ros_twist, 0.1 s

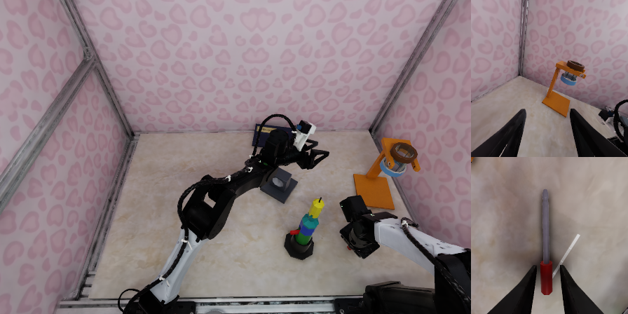R 199 -322 17, 15 -26 -95, -87 -50 0, 35. L 454 -207 217, 26 -96 -7, -92 -27 27, 65. Camera -108 85 871, 63 -1 -78, -1 -100 0

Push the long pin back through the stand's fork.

right_twist: {linear: {x: -0.010, y: 0.002, z: -0.001}, angular: {x: 0.00, y: -0.01, z: -0.05}}
right_gripper: {position: 0.030}
left_twist: {linear: {x: 0.000, y: 0.000, z: 0.000}, angular: {x: 0.00, y: 0.00, z: 0.00}}
left_gripper: {position: 0.066}
